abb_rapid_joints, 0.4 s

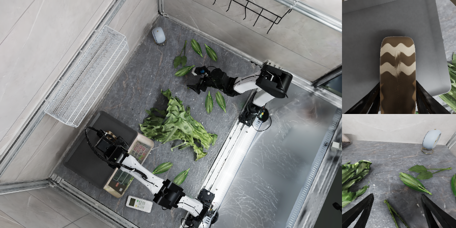R joints 4 88 19 42 -3 -1, 371 -270 76, 88 11 -46, 12 -99 -1, 96. L joints -4 128 117 -58 4 10, 521 251 128, 35 -10 -93, -27 -96 0, 62. Camera 235 199 1312, 11 -19 -98, -86 -50 0
T_ROB_R: MoveAbsJ [4.2,88.3,19.1,42.1,-2.7,-0.5], vmax, fine, tool0;
T_ROB_R: g_MoveTo 96.0;
T_ROB_L: MoveAbsJ [-4.3,127.8,117.2,-58.0,4.2,10.3], vmax, fine, tool0;
T_ROB_L: g_MoveTo 61.6;

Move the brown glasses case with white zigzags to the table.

T_ROB_L: MoveAbsJ [-2.3,108.1,95.9,-56.1,2.7,7.0], vmax, fine, tool0;
T_ROB_L: g_MoveTo 50.9;
